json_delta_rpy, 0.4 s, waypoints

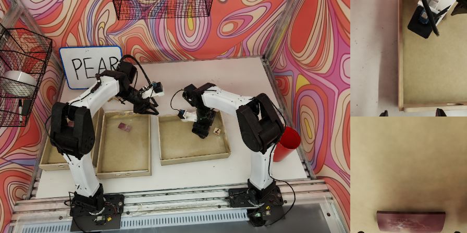R 288 -140 39, -7 -14 -99, 90 -44 0, 72. L 352 73 127, -7 -67 -74, -99 -3 12, 39. Camera -136 -4 870, 51 -1 -86, -5 -100 -2

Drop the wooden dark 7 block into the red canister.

{"right": {"position": {"x": 0.4, "y": -36.2, "z": 55.2}, "rotation": {"roll": -12.8, "pitch": 4.0, "yaw": 3.0}, "grip": 0.58}, "left": {"position": {"x": 13.0, "y": -3.6, "z": 22.5}, "rotation": {"roll": -2.3, "pitch": -5.9, "yaw": -0.7}}}
